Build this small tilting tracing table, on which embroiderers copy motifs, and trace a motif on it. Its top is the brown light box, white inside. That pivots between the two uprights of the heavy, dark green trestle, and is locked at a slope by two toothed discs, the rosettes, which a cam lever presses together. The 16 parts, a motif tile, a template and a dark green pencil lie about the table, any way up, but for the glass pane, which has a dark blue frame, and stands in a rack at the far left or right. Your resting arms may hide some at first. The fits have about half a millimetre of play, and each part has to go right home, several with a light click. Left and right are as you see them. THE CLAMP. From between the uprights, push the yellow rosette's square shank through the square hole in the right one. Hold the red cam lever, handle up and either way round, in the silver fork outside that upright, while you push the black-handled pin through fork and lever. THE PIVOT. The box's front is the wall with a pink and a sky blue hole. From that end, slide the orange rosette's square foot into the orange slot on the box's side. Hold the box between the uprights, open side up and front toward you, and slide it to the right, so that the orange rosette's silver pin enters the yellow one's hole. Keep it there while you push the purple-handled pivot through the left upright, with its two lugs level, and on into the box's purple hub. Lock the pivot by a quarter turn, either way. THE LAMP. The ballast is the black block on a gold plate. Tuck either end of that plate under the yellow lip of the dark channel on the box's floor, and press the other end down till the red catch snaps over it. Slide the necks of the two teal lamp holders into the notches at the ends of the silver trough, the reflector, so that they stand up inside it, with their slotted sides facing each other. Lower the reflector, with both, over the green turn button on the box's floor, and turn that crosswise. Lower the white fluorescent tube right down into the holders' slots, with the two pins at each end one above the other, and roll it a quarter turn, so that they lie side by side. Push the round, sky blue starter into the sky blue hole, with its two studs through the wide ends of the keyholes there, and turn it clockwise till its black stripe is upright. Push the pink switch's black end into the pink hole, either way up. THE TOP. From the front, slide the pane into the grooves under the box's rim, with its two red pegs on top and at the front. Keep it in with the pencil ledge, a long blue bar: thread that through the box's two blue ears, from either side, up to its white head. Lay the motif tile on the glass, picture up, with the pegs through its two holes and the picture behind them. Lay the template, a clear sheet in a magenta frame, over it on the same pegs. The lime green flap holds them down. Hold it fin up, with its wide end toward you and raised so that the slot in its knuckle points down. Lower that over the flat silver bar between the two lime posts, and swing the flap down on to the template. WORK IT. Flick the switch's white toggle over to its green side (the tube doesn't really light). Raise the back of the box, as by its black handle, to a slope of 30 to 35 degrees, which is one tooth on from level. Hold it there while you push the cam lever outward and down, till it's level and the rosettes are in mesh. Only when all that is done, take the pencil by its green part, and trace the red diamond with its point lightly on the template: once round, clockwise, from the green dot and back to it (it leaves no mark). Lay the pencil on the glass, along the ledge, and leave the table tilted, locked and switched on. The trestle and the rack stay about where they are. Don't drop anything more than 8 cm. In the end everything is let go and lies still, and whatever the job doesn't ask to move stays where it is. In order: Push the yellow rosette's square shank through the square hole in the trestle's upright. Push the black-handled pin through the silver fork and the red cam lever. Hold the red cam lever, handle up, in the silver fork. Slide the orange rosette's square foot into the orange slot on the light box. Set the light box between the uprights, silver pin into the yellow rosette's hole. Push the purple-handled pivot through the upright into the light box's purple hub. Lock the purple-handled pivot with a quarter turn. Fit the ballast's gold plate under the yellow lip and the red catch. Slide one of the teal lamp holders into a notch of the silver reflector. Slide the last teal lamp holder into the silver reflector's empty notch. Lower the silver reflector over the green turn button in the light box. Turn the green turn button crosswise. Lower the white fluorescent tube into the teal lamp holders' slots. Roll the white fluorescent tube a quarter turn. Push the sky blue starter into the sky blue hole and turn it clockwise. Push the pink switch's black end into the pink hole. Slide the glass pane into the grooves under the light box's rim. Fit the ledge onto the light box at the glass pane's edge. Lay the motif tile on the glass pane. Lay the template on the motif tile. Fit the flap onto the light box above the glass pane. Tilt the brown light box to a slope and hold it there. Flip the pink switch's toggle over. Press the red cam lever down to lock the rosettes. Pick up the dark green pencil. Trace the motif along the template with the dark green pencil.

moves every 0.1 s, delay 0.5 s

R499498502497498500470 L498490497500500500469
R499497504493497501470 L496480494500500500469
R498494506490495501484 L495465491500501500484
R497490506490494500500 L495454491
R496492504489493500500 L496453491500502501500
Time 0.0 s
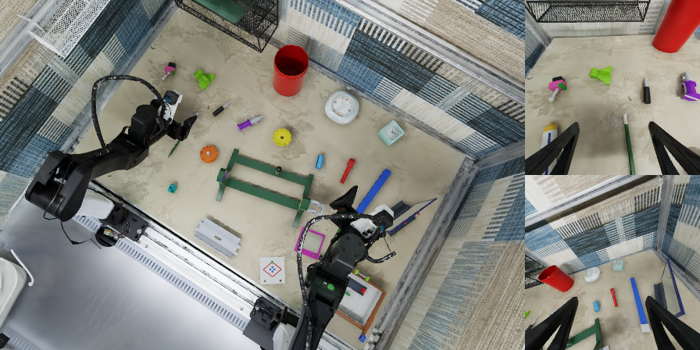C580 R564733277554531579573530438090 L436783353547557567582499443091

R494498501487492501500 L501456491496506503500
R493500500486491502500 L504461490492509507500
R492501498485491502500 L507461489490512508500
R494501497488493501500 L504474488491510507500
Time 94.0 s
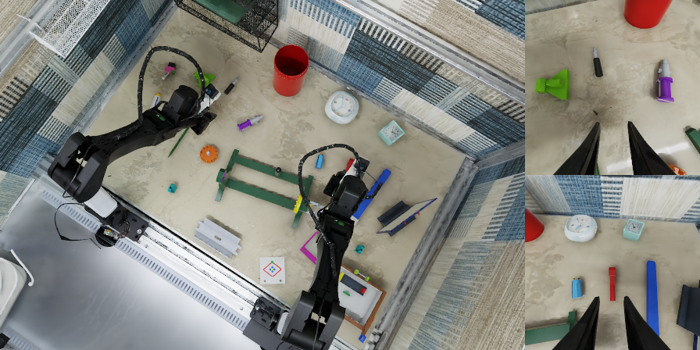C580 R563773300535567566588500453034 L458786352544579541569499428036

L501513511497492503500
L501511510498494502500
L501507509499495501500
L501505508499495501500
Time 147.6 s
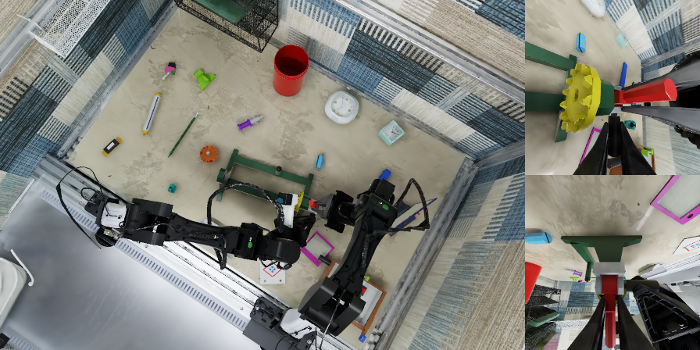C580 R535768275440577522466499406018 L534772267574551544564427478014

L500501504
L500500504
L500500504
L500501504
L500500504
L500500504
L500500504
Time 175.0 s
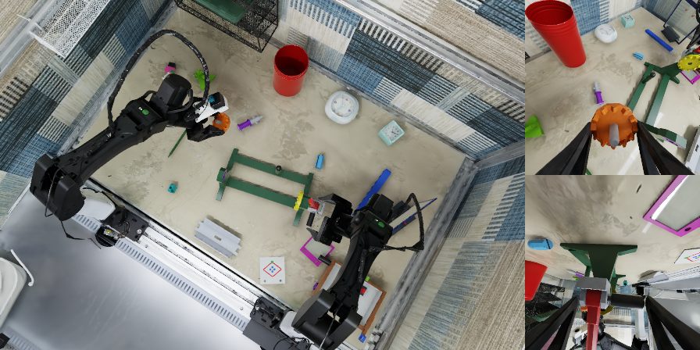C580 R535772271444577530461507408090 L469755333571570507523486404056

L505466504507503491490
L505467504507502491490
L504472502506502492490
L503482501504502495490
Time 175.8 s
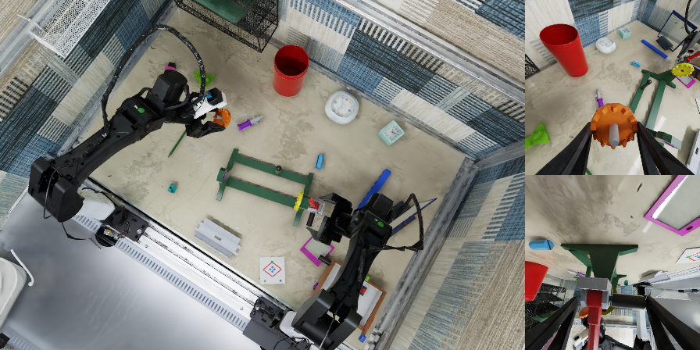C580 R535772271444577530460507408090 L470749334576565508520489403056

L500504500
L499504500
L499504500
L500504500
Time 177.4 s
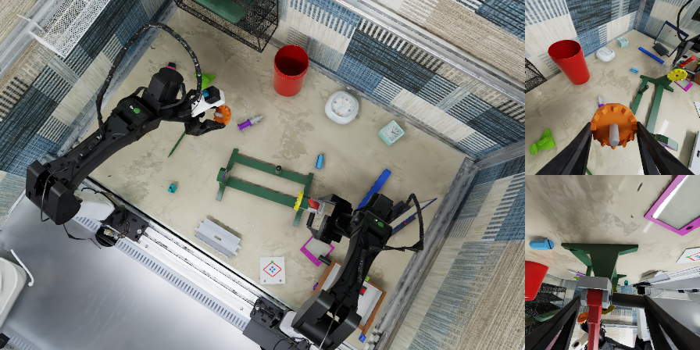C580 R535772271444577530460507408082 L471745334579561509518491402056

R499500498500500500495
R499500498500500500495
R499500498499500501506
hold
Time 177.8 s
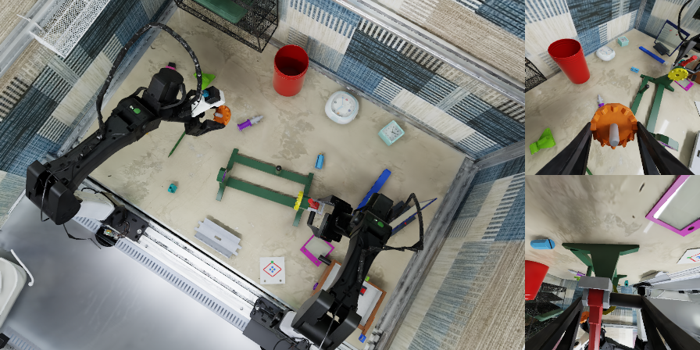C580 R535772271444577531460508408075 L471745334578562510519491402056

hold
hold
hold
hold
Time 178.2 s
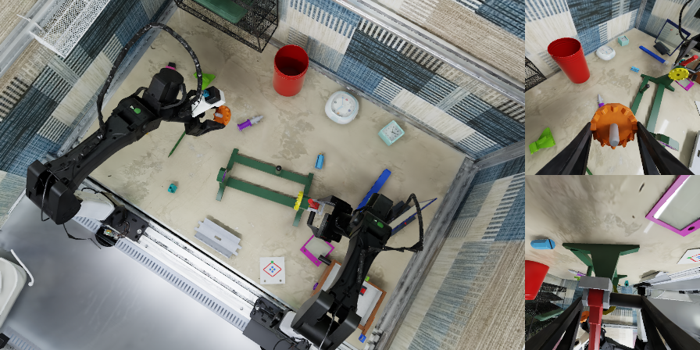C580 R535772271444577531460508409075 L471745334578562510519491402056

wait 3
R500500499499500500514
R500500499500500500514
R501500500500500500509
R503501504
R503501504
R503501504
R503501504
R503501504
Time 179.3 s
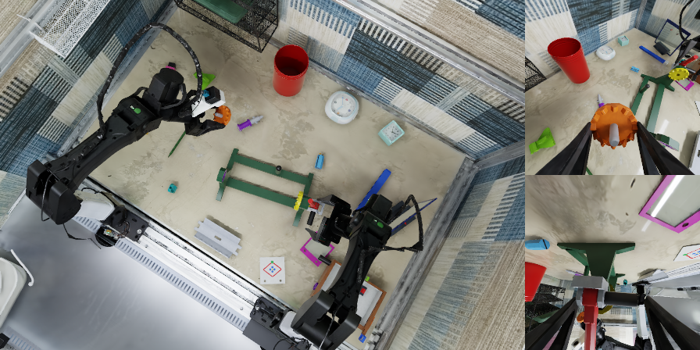C580 R534772270443577529460505408088 L471745334578562510519491402056

R503501504
R503501503
R502500502
hold
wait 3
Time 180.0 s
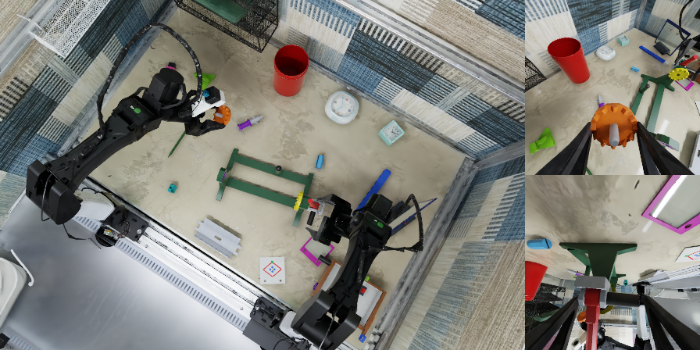C580 R534772271444577530460507408088 L471745334578562510519491402056

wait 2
R506492497
R512484493
R510486493
R505493492
R498500492497499502500
R497502493497499502500
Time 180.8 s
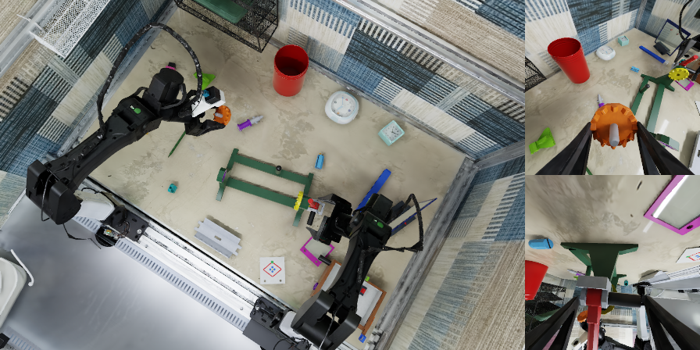C580 R535771271444577531461508408088 L471745334578562510519491402056

R497502495497499501500
R498502496
R499502498
R500502498
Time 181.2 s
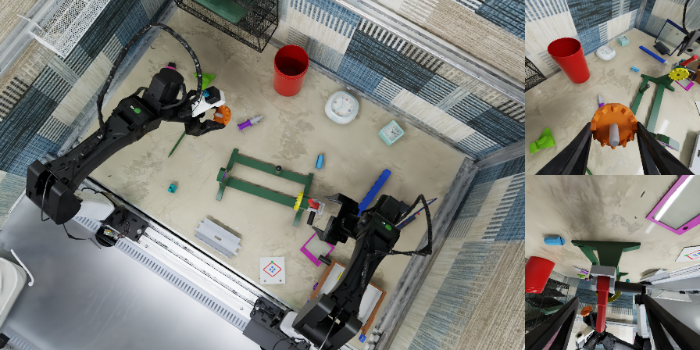C580 R538767271445577533460510409088 L471745334578562510519491402056

R500502499
R501502500
R501502500
hold
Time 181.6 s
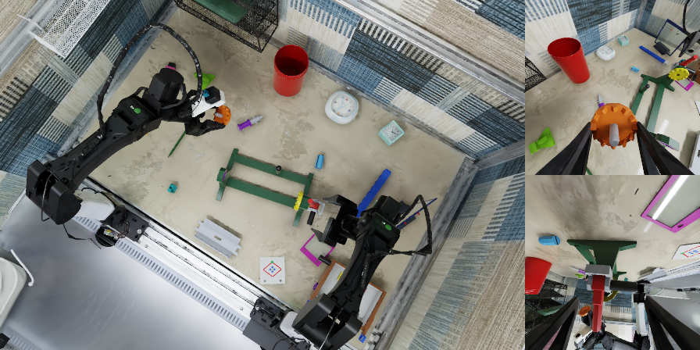C580 R537767270444577531461508408088 L471745334578562510519491402056

hold
hold
hold
R511487494502497496460
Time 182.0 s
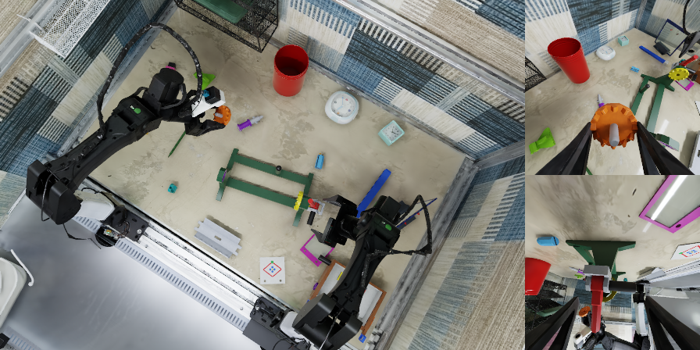C580 R537768269444577530461507408088 L471745334578562510519491402056

R522475488503495493460
R526473485505490487462
R523479481504487484482
R514488480503483482491
R513489481503482480500
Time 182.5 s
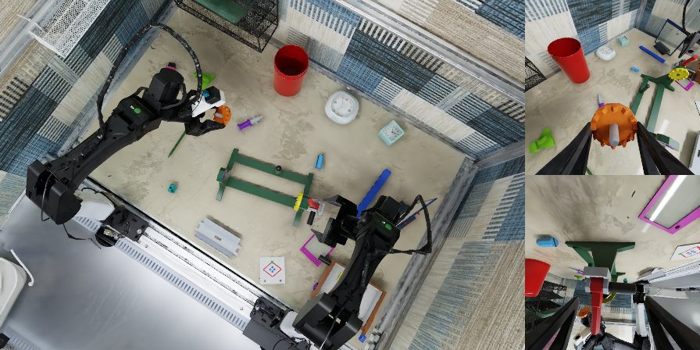C580 R538767269444577530462507408069 L471745334578562510519491402056

R515487483505481478500
R517484485506481476500
R521485483507481476500
R524486482507481476500
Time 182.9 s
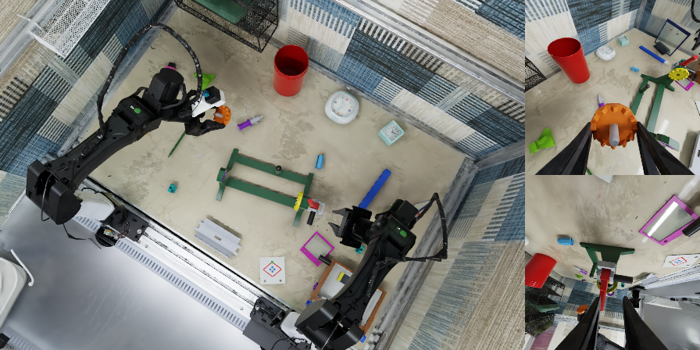C580 R546761266452583529472516405031 L471745334578562510519491402056

R528489478506480476500
R531491477506479476500
R533494473506478477500
R534497469505477477500
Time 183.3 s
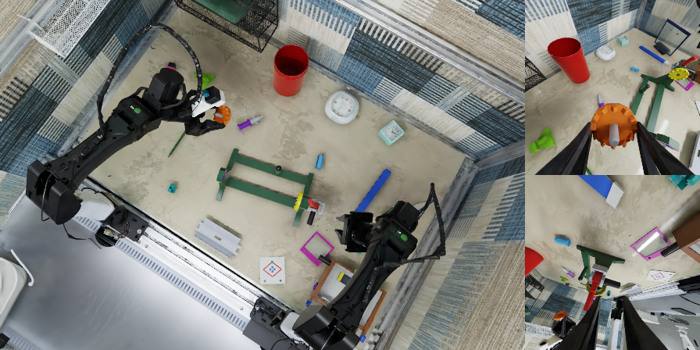C580 R550760262462589524491522403031 L471745334578562510519491402056

R532501465504477479500
R531502465503476479500
R524501474503480483500
R522501473502481484500
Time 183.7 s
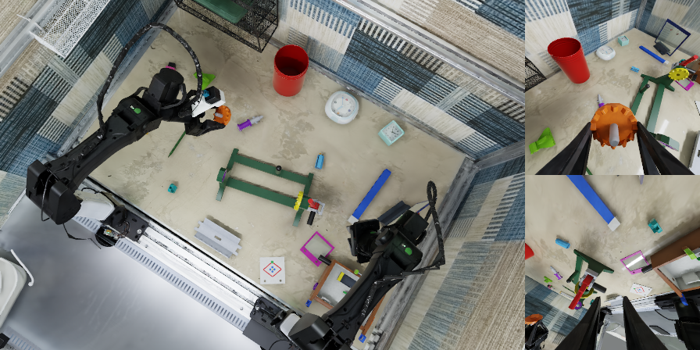C580 R558758255477594523513527404031 L471745334578562510519491402056

R522503470502480484500
R521503469502482485500
R520504466501481485500
R519505466501480485500
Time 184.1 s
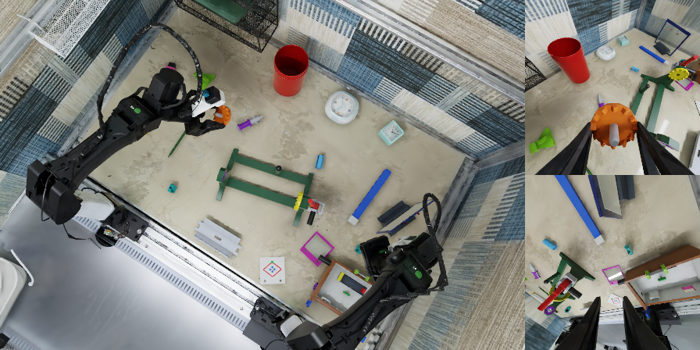C580 R568759243489597522537524410031 L471745334578562510519491402056

R517506467500480486500
R516508465499480486500
R515509465499479485500
R513509465499480486500
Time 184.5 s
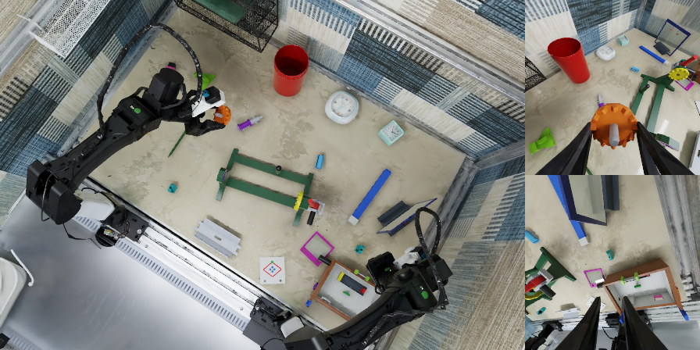C580 R574762232496598521552520417031 L471745334578562510519491402056

R512511468498480486500
R511512473498481487500
R509513477498483488500
R508509482498487489500
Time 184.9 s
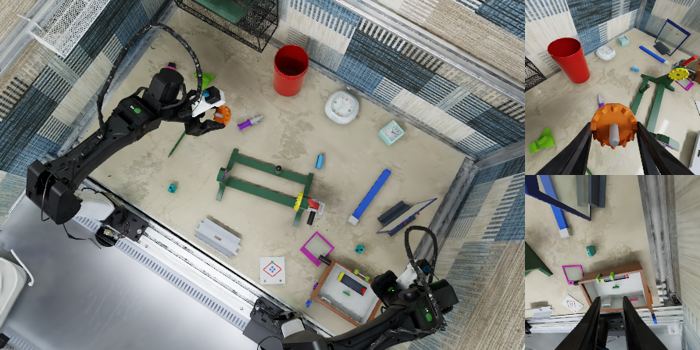C580 R579766220501598519566514426031 L471745334578562510519491402056

R508508490499490490500
R508508496500493492500
R507509498500495493500
R506508498501497494500
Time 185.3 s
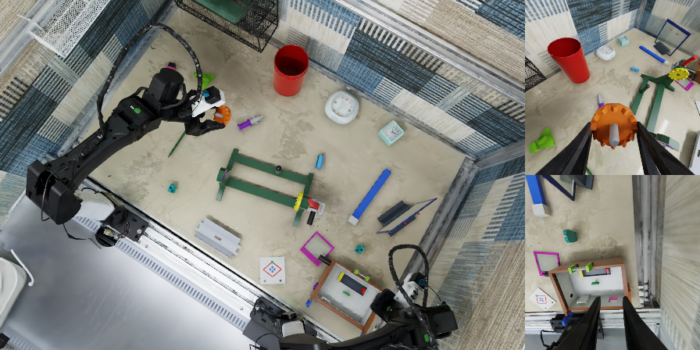C580 R581771209505598517577507437031 L471745334578562510519491402056

R505508498501498495500
R505508499501499495500
R505508499501499496500
R504508499501499496500
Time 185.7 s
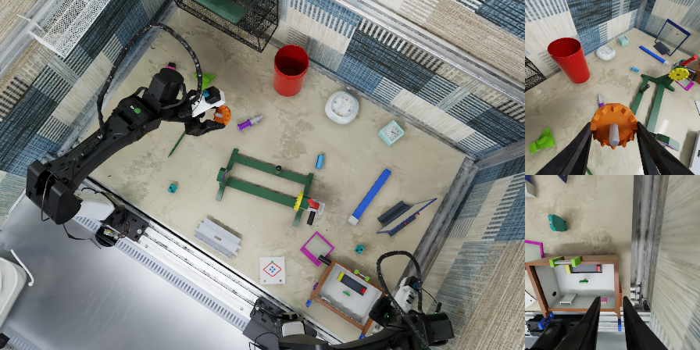C580 R582774207508598516582503443031 L471745334578562510519491402056

R504505499501499496500
R503503500501500497500
R503502500
R502501500
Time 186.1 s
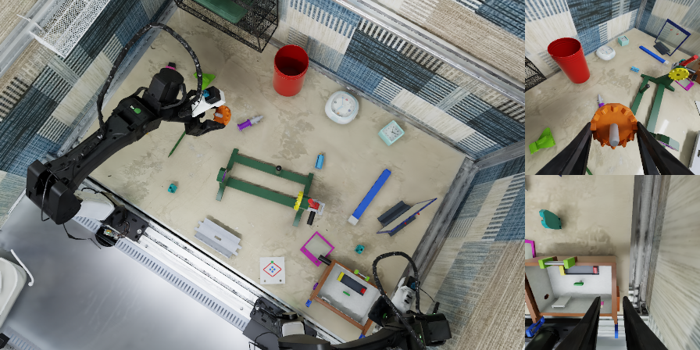C580 R582777206509598516584501445031 L471745334578562510519491402056

R502501500
hold
hold
hold
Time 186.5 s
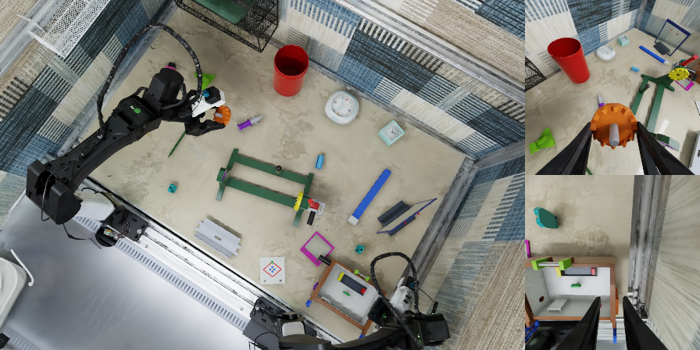C580 R583778206510598516584500446031 L471745334578562510519491402056

R500498501
R499498501
R499498501
hold
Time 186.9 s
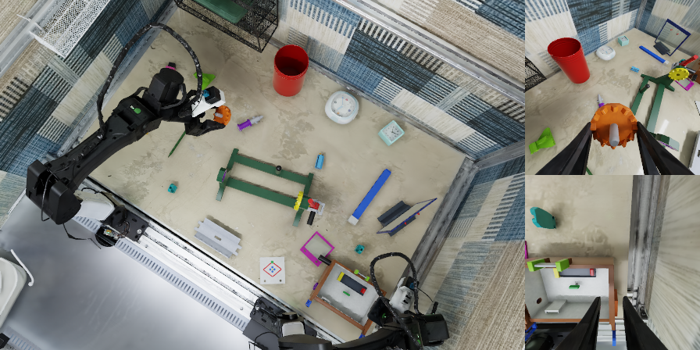C580 R583779206511598516584499445031 L471745334578562510519491402056

hold
hold
hold
hold
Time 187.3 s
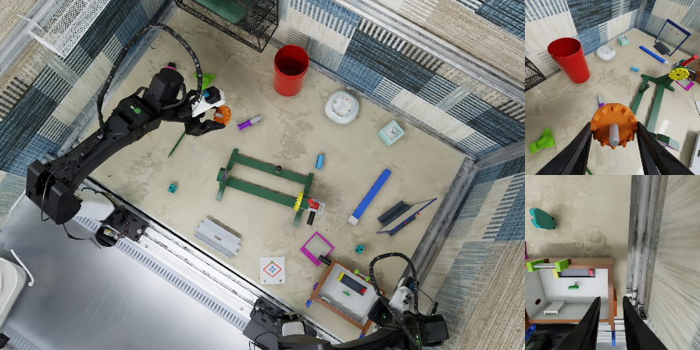C580 R583779206512598516584499445031 L471745334578562510519491402056

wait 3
R501511502
R502520504
R502520504
R505521504
R507520505
R507520506
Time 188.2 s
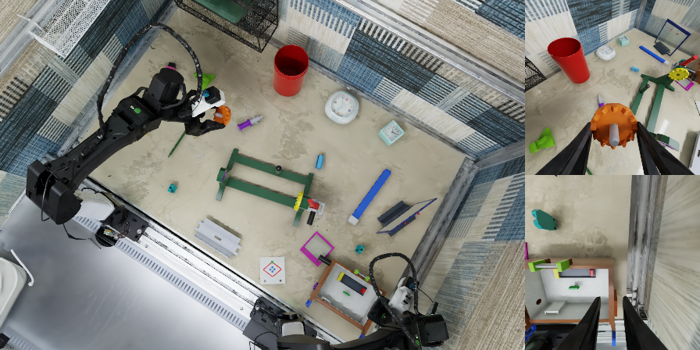C580 R583779206513598517584499446031 L471745334578562510519491402056

R505515505
R505512505
R504512504
R503514505
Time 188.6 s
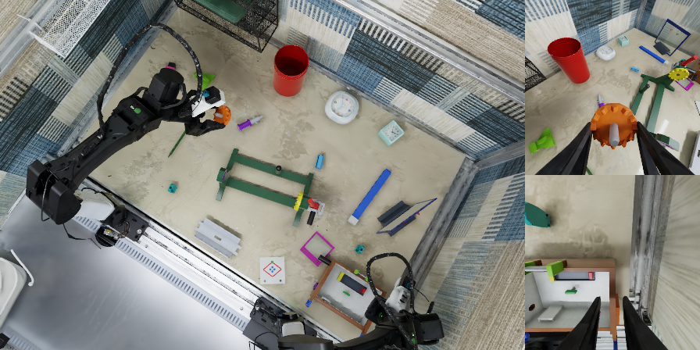C580 R583784206513598517583499445031 L471745334578562510519491402056

R502515505
R503514505
R503514504
R502512503
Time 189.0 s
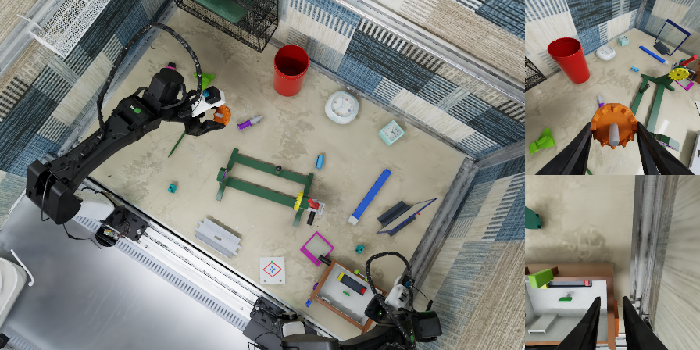C580 R584787206513598517583498445031 L471745334578562510519491402056

R502509503
R501507503
R501506503
R501506503
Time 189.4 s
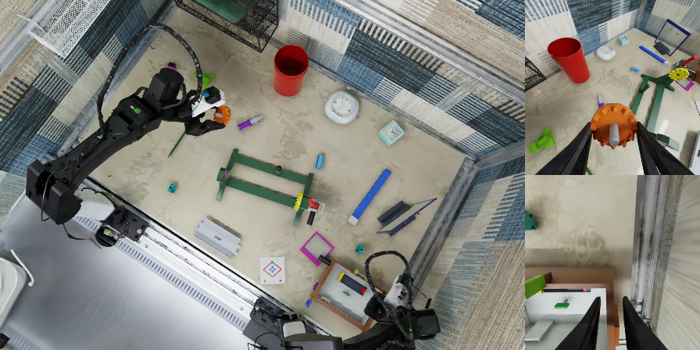C580 R584789207513598517583498445031 L471745334578562510519491402056

R500506503
R500505502
R501503501
hold
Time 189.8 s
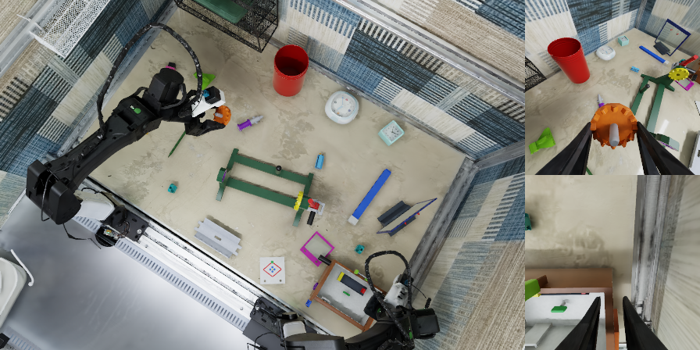C580 R585791207514598517583498445031 L471746334578562510519491402056

R500501499499500500469
R500500499499500500469
R500500499499500500490
R500500499499500500493
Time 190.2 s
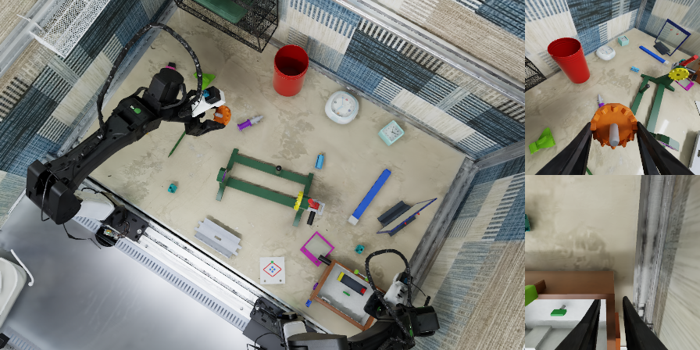C580 R585792208512598518584499445031 L471746334578562510519491402056

R500500499499500500493
R500500499499500500493
hold
hold
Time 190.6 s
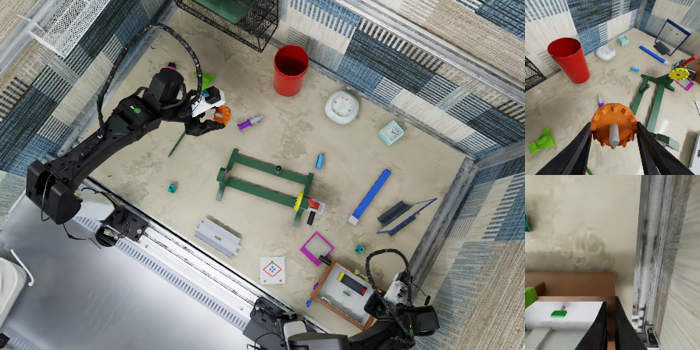C580 R585792208512598518584499445009 L471746334578562510519491402056

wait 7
R501488500 L493495502
R501477501500500499493 L486490504
R503463506500500495493 L481487504500500501490
R505452510501500492493 L480482503
R505447513502500489493 L483477499
R505445515503500488493 L485475497502503499490
R504446515503500488493 L484474496502503499490
R503446516503500488493 L484473495502503499490
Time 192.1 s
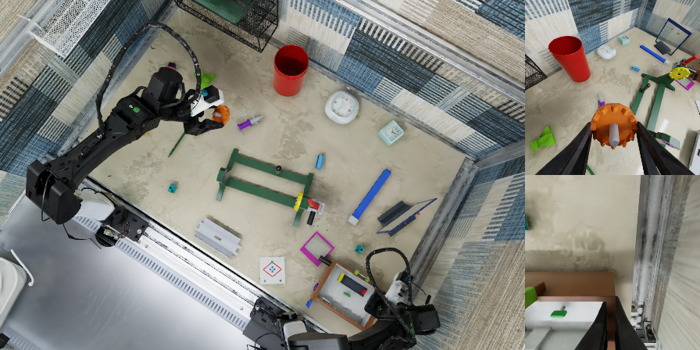C580 R585790208512598514584498445009 L468746335577563510521490403056

R503456512503500490493 L487477494502503499490
R504456513504499489493 L487477493502503499490
R505454515504498487493 L487477493502503500490
R507447520504496485493 L485475494502502500490
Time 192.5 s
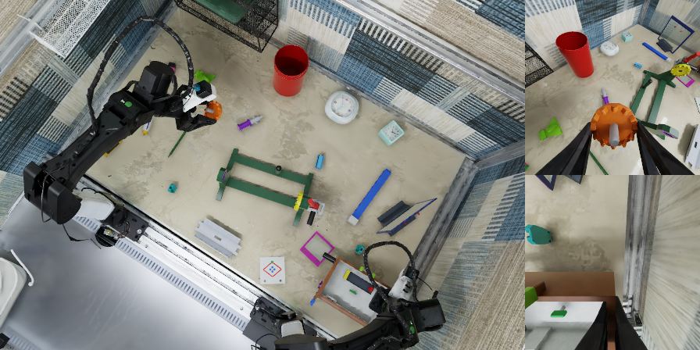C580 R587776212523596514584488447009 L464744337576564510521490403056

R508452517505497485493 L488477494502502499490
R509451518506496485493 L487477492502502499490
R509453519505495484493 L486476491502503500490
R511447525506493482493 L484473492502503500490
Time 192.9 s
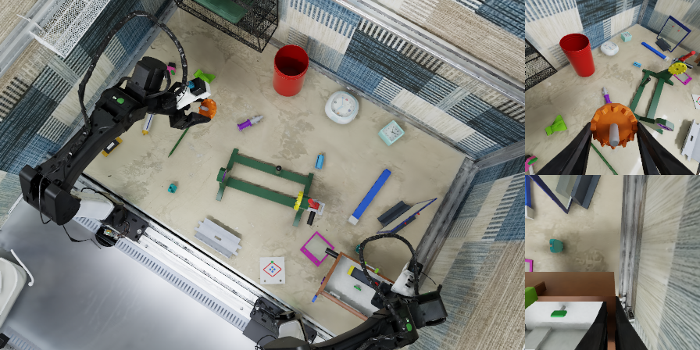C580 R587768216529595514584482449009 L461741337575565509520491402056

R511453520506495484493 L487475492502503499490
R515446526507493481493 L484467487503504504490
R518440533507490477493 L480457483504506508490
R520437541507487476493 L487456484506507512490
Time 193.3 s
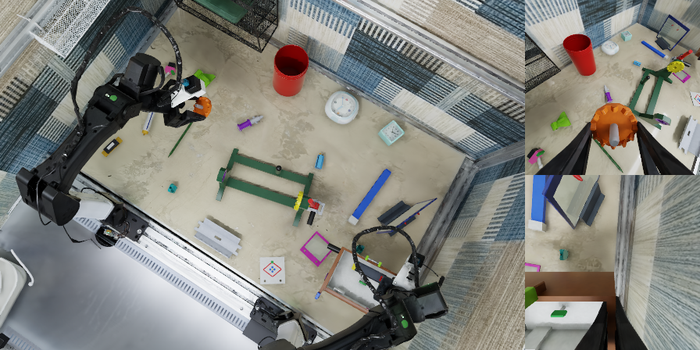C580 R589758221538591516584473454009 L458738337574566509520492402056

R522440542508486475493 L495473485505507516490
R523447537507488478493 L500496485502506519490
R523453538506488479493 L509508485501505521490
R523452541506488478493 L512506489505504520490
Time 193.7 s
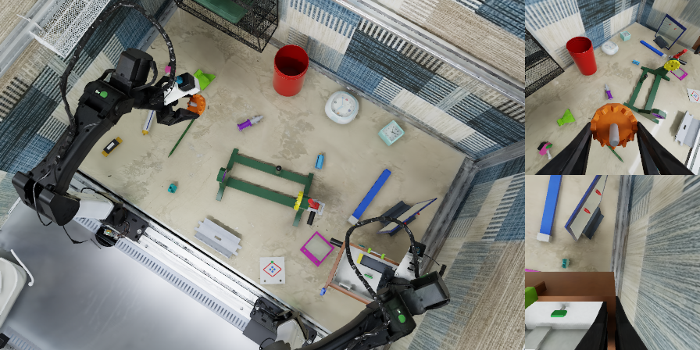C580 R591748230547586521584464461009 L455727336573567510517496401056

R522450541507488478493 L515502491507503518490
R519449543508487477493 L518502492509503517490
R518448545509487477493 L519503493511502517490
R516450543509487477493 L518504493510501515490
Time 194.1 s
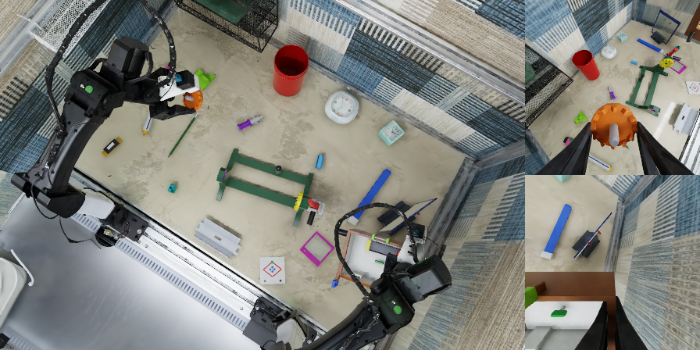C580 R593738240555578529583453470009 L457717334568573511510506401056

R513450545509487477493 L518504492511500514490
R511450546510487477493 L517504492512500513490
R509450543510488478493 L515503493512499512490
R506449545511487478493 L513508495511499510490
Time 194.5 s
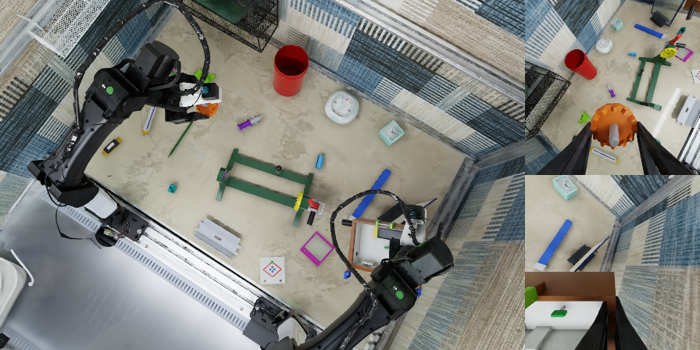C580 R597732253560571538580442482009 L468717330557581513500517401056

R503449546512487478493 L511512498510498509490
R503450542512488479493 L508512501508497508490
R499450544513487479493 L505510505506497505490
R497450544513487479493 L502507508504496504490
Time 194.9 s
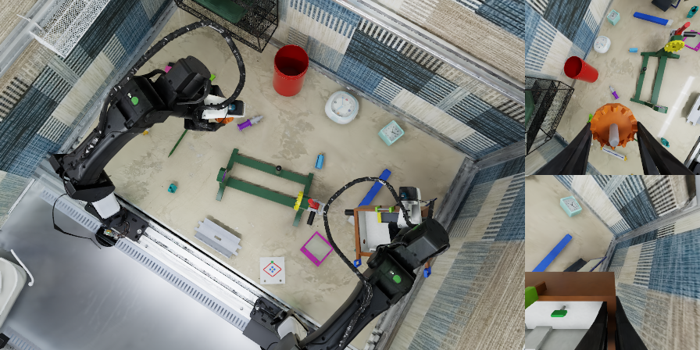C580 R597729264561565545576435491009 L476717326550584519493526404056

R494450545514486479493 L499503507503497502490
R490451545515486479493 L498501505502497501490
R487453545515486479493 L499500504502498501490
R484455545515485480493 L498501504
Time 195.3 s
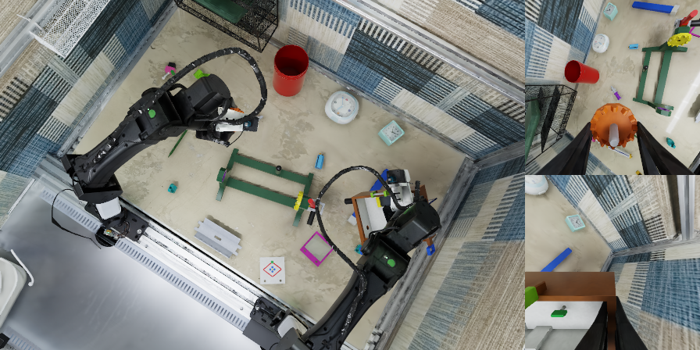C580 R594727278560558555569427501009 L482720323544586526488534407056

R490461533513489483493 L498501503
R489466531513489484493 L499501501
R485468531513488484493
R479468535514486484493
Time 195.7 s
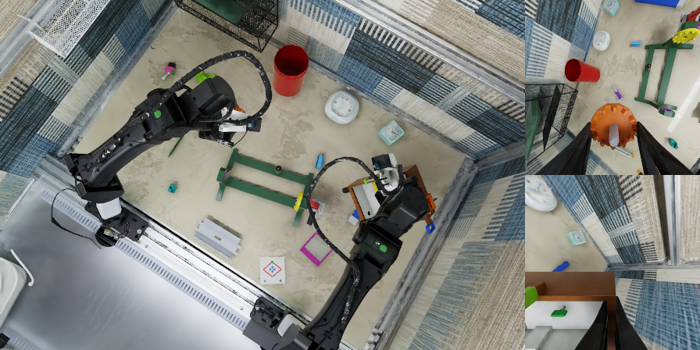C580 R589724291557549565560420508009 L482721324543586527488535407056

R482466531514488485493
R483465526514489486493
R487463521514491487493
R487463519515491487493
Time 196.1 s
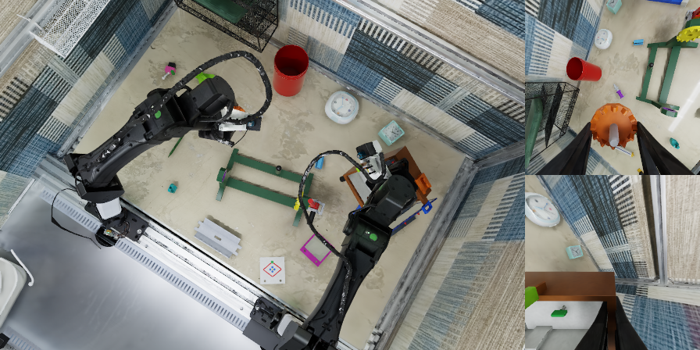C580 R583723300554543573551415512009 L481721325542586529489536407056

R488465518514491488493
R490466516514492489493
R492465514514493490493
R493464513514494491493
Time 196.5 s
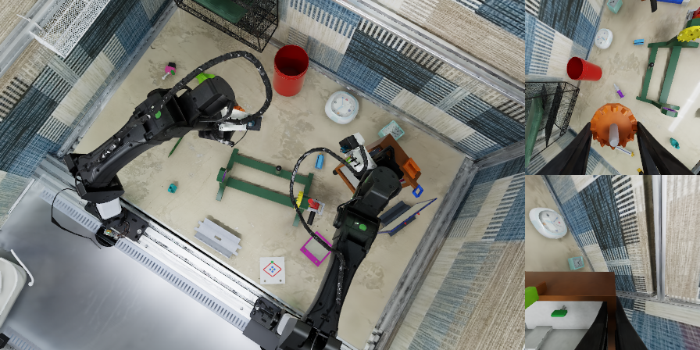C580 R577725307548539578545412516009 L481721325542586529490536407056

R494464512514494491493
R494465512513494491493
R494466511513495491493
R496466510513495492493
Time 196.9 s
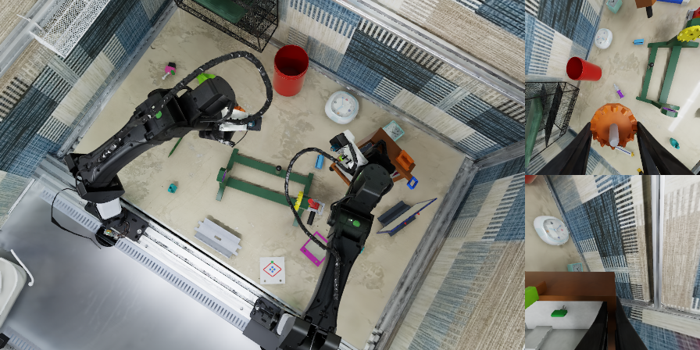C580 R572725311545536582540410517009 L482721325542586529489536407056

R498465508513496493493
R501465506513497493493
R501464505513497493493
R501464505513497493493
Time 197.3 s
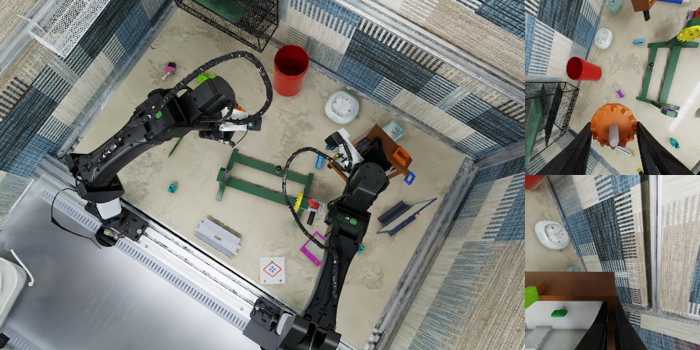C580 R570725313543534584538409518009 L482721325542586529489536407056

R501464505512497493493
R501466504512498494493
R502470503511499495493
R503473501509500496493
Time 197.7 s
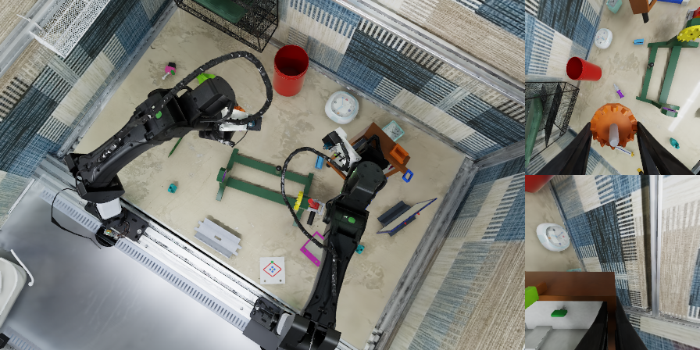C580 R569725314542533584537409518009 L482721325542586529489536407056

R502478500507500497493
R501483499505500498493
R500486499504500498493
R500489498503501499493
